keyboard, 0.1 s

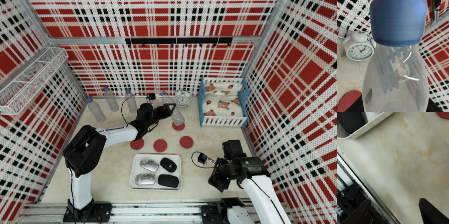R 200 673 184, -22 96 16, 54 -2 84, 65. L 11 593 527, 71 13 69, 53 -75 -40, 58. Camera 796, 0 77 64, 100 0 0

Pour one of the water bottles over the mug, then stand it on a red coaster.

L> d7 f2 w1 i6 e1 j5 x40
